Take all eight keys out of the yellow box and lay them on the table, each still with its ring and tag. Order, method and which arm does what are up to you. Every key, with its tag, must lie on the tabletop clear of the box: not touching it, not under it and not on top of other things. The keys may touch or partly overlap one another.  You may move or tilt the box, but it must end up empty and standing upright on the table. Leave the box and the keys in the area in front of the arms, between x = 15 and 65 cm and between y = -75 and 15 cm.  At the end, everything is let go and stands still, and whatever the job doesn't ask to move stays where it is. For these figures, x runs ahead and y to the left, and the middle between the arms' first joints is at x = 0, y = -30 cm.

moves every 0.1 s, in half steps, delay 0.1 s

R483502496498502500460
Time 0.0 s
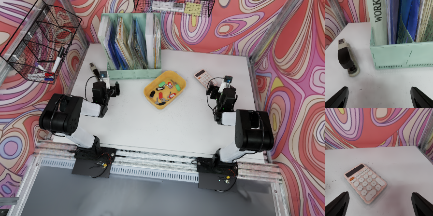C563 R583694389514529595599504484090 L427704396494541591600507503090

R469502491496502502460
R450504487491508507473
R444506482487514511494
R445502478483522514500
R451502479481526514500
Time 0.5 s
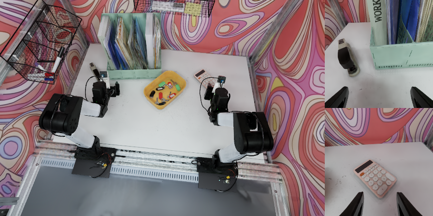C563 R573695388513534593599505485046 L427704396494541591600507503090

R456498481482530516500
R457500478480532516500
R459506474477532514500
R459506474477532514500
R461508472477532514500
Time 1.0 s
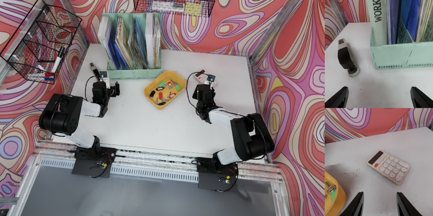C563 R557695385519546586595512472046 L427704396494541591600507503090

R461510470477532513500
R458516468475532513500
R458522466473532511500
R460524464473532509500
R462522464473532509500
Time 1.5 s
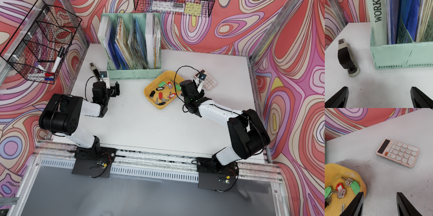C563 R544695383524558578589519459046 L427704396494541591600507503090

R462520462473530509500
R464518462473530509500
R461516460473530509500
R464516462473530507500
R482516464476524503500
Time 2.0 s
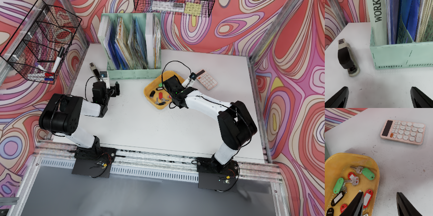C563 R532696380526569567581521446046 L427704396494541591600507503090

R488516463478522502500
R490516465478520500500
R485512469478516500500
R485510471482514500500
R493510471484510498500
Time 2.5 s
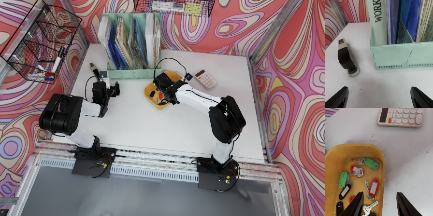C563 R525697378528576558574521436046 L427704396494541591600507503090

R495508472485508496500
R493508477487506495500
R492506479489506495500
R494506479489506495500
R498506480491504493500
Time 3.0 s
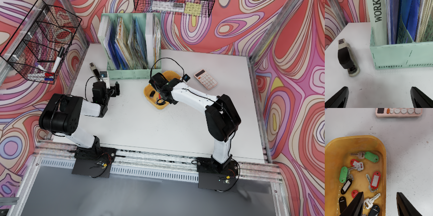C563 R521698376528580553570520432046 L427704396494541591600507503090

R504506481491504493500
R508504485493502493500
R509502487493502493500
R509502487495500492500
R509502489495500490500
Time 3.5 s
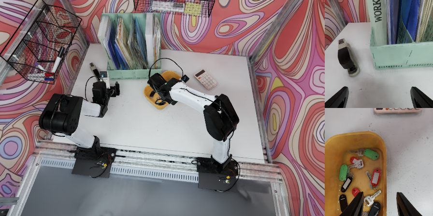C563 R520698375529581552569520431046 L427704396494541591600507503090

R509502489495500492500
R507500493497500494500
R506500497
R504498500
hold
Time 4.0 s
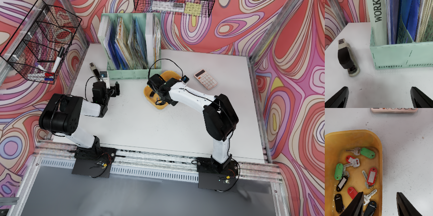C563 R521699374531581550570516430046 L427704396494541591600507503090

hold
R505512510502502498500
R506526517
R509538523502504498500
R509544525
R513540523
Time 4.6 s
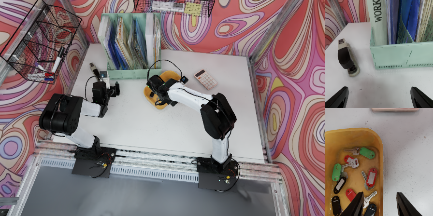C563 R521703375532581550570515430046 L427704396494541591600507503090

R516534518
R514530515502500500474
R511528513502500498474
R511528511500500498486
R513530511
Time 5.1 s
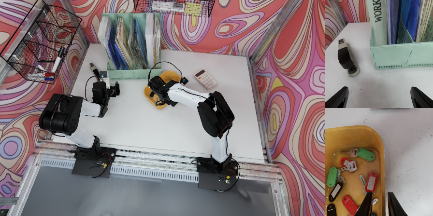C563 R522707377532580550569516429020 L427704396494541591600507503090

R515530510
R515526508
R513520507
R510516503
R510512503
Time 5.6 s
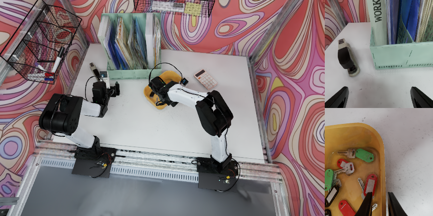C563 R522709378533580550569516429020 L427704396494541591600507503090

R510512503
R510510501
R506506501
R502504500
hold
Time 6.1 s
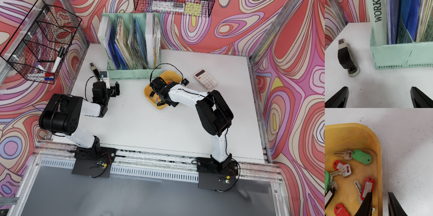C563 R524711378533580550569515429020 L427704396494541591600507503090

R498500500500500500480
R500502500500500500480
R500502500500500500493
hold
hold
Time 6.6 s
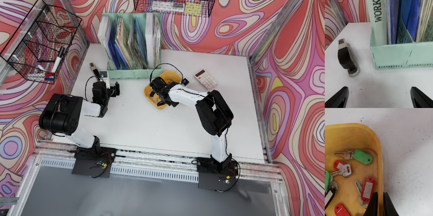C563 R524711379533580550569516429006 L427704396494541591600507503090

hold
R500472500
R502442498
R502442498
R500448500
R498458502
R496460504505500506496
R496462504505500506496
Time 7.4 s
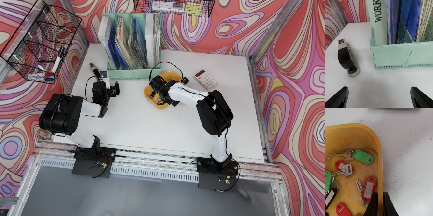C563 R524708378535581548570512429005 L427704396494541591600507503090

R496462504505500506496
R496464504507500505496
R494468505507500505496
R493474509509502507496
R491482511507502507496
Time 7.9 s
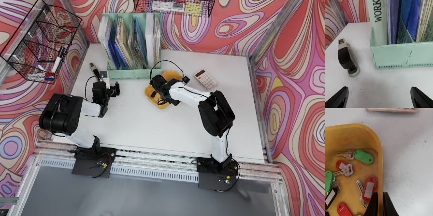C563 R525705377534581548570512430005 L427704396494541591600507503090

R493492509505500506496
R495498507
R496500504
hold
hold
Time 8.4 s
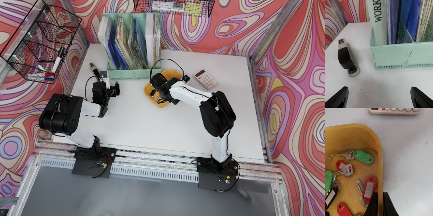C563 R524704378533581549570514430005 L427704396494541591600507503090

hold
hold
hold
R502504498
R502504498
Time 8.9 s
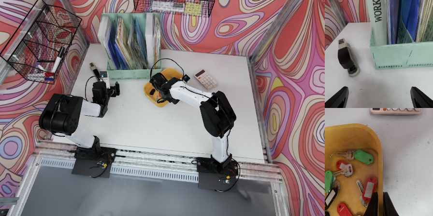C563 R524703379532581550570515430005 L427704396494541591600507503090

R502504498
R505492491493498491496
R507480487486494483496
R511466473479484476496
R516460460477474470496
R521466448472464465496
R522462441472458461496
R512460446475456458496
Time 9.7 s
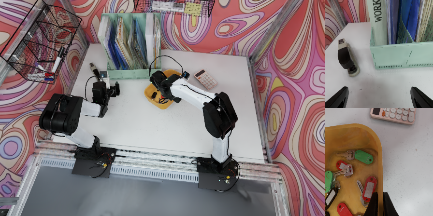C563 R526697375536581545578501437005 L427704396494541591600507503090

R511464453477454456496
R508468463479454454496
R507466471481456452496
R502462480485456451496
R494456485489456453496
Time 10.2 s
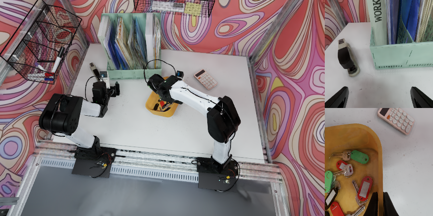C563 R526691368540580545589477461005 L427704396494541591600507503090

R491460491491456451496
R489462493491456451496
R488466499492456449496
R484472504494456446496
R481478506496456444496
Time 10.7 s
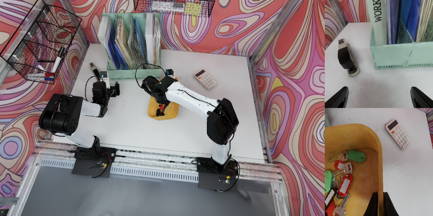C563 R522683367543573554589457486005 L427704396494541591600507503090

R477484511498456444496
R473488513500456442496
R470492517502456441496
R466494520506458441496
R462496522510460441496
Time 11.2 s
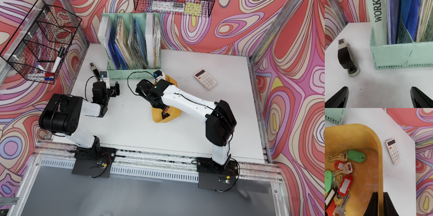C563 R516677368543560567575435510005 L427704396494541591600507503090

R462502522511464438496
R462508520513466436496
R462514516517472434496
R461514514519474434496
R467510510523480433496
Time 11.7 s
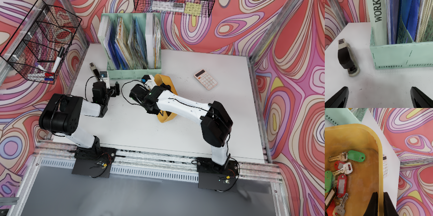C563 R509676371542542580551416517005 L427704396494541591600507503090

R473504507525486433496
R487498507527492433496
R499496508527498433496
R526500515522500443496
R543500524519502454496
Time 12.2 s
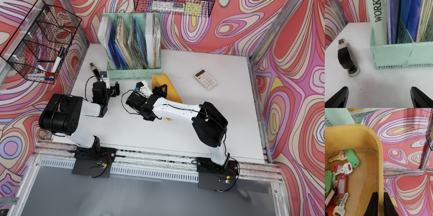C563 R507677372545518588521403510005 L427704396494541591600507503090

R553490528516502466496
R557460540520506480496
R563464542518506482496
R571468539516504482496
R575468538514502482496
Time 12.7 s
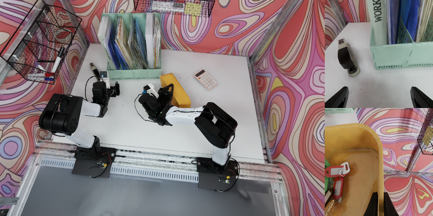C563 R518680377547507588503400506005 L427704396494541591600507503090

R568468537513500487496
R543468530511496491496
R518474522509492493496
R510486519505490491496
R512498517503490490496
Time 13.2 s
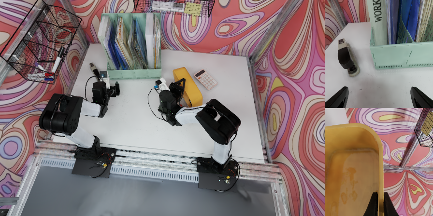C563 R530676382551499586497400501005 L427704396494541591600507503090

R512504517501490488496
R508508515501490490496
R501510514501490488496
R500514514502490486496
R500518514502490484496
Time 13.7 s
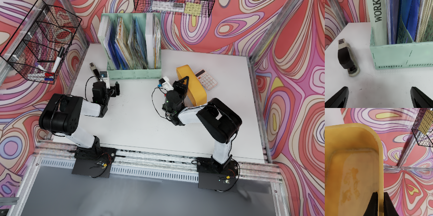C563 R535673384551495586493400499005 L427704396494541591600507503090

R500524516500490482496
R495526513498490484496
R489522511499490488496
R485522508499490490496
R483526508497490490496
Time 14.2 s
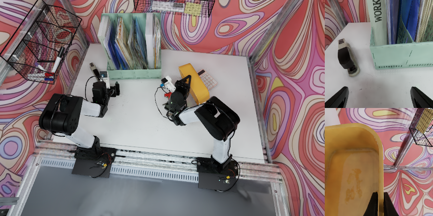C563 R537673385551492586489401497005 L427704396494541591600507503090

R483528508497490490496
R483528510495490490496
R485526508495492492496
R490514505498494496496
R494504503
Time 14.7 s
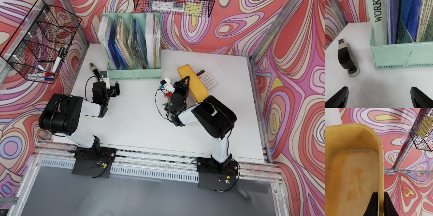C563 R535676386548491587485401498005 L427704396494541591600507503090

hold
hold
hold
hold
R513498493495500509496
R527496485492502519496
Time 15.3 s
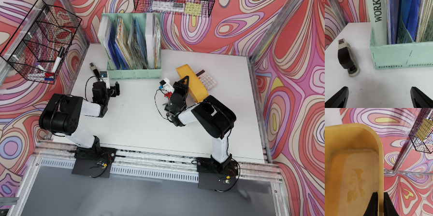C563 R535677386547492588486401498005 L427704396494541591600507503090

R546488477487502532496
R559476472487504546496
R569486468483506552496
R569508464477506551496
R568534462473508549496
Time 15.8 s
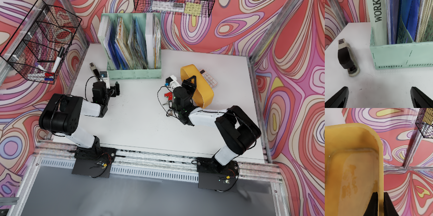C563 R545671382546509588511401504005 L427704396494541591600507503090

R568542460471512547496
R566528461475516551496
R566508461479522552496
R564494459484526554496
R564492457485528552496
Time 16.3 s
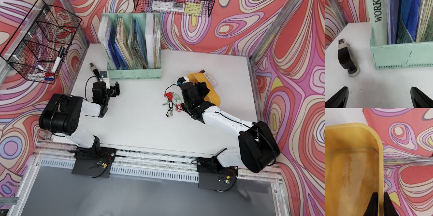C563 R556677377547534582537409517005 L427704396494541591600507503090

R564498455485530550496
R562502455487532548496
R562504455489534549496
R560500457493534549496
R558500458497534551496
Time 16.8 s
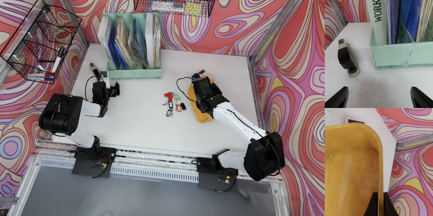C563 R568680371547556568565426516005 L427704396494541591600507503090

R554500460499532550496
R550502462501532550496
R550504462503532550496
R548510463505530550496
R546516463505530550496
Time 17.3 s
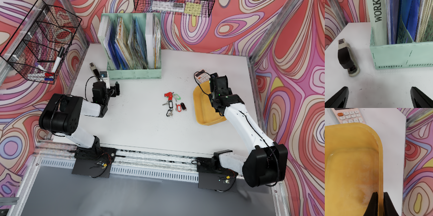C563 R580683365541571557586449501005 L427704396494541591600507503090

R544526461505528548496
R540532463507526548496
R535536466509524545496
R533532472513524545496
R528530483517522542496
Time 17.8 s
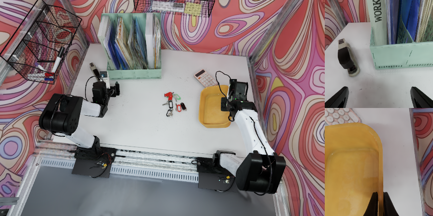C563 R593693356529582549596478481005 L427704396494541591600507503090

R529528487518520540496
R527530489520516536496
R523528493522512534496
R512512501519506524496
R509508507518502520496
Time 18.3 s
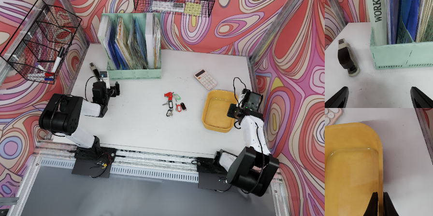C563 R601702350518584551594501465005 L427704396494541591600507503090

R507508509516500518496
R508518503514500519496
R508516499510500515496
R502510504509498511496
R501504506511496507496
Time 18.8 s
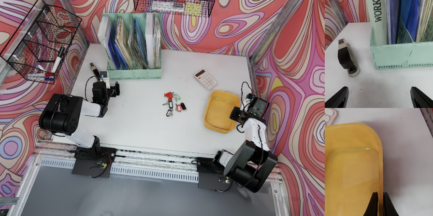C563 R603707350511583554592512463005 L427704396494541591600507503090

R501506506509496505496
R502508502507498505496
R502508502507498505496
R502506502507498505496
hold
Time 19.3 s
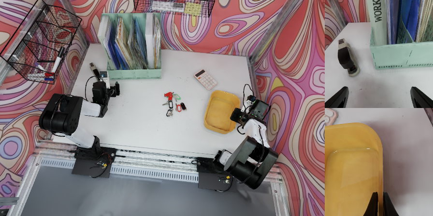C563 R604709350508581558592517464005 L427704396494541591600507503090

hold
hold
R498496498
hold
hold
